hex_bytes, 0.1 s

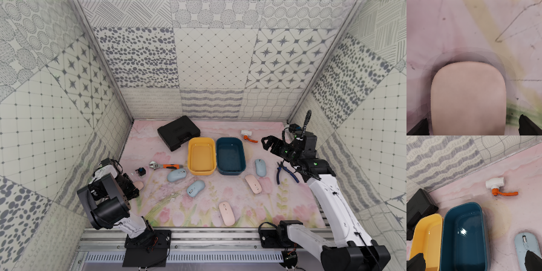R 320 610 450, -22 55 81, 88 47 -8, 93. L -369 862 327, 12 99 8, 70 -3 -72, 84. Camera 883, 1 78 63, 100 -1 0

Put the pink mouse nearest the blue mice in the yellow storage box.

8008008008008008000007F77FE8007FD8027F02AE
